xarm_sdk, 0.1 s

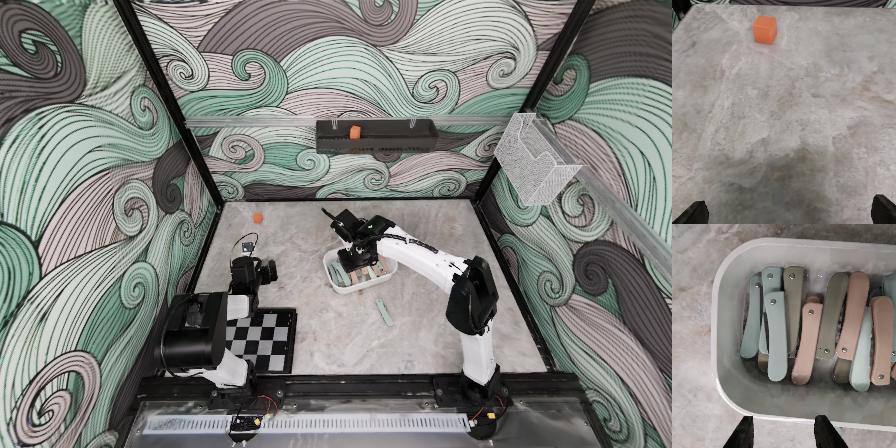R 328 11 139, 25 14 -96, 39 -92 -4, 35. L 379 332 63, 85 9 -52, 11 -99 1, 93. Camera -125 58 876, 64 0 -76, -1 -100 -1
right.set_servo_cartesian([328.1, 11.2, 139.5, -177.8, -16.7, 22.3])
right.set_gripper_position(324)
left.set_servo_cartesian([379.3, 331.6, 63.1, 178.5, -58.8, 7.8])
left.set_gripper_position(850)

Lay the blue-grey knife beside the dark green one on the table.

right.set_servo_cartesian([331.9, 13.5, 126.8, -179.6, -14.9, 23.8])
right.set_gripper_position(328)
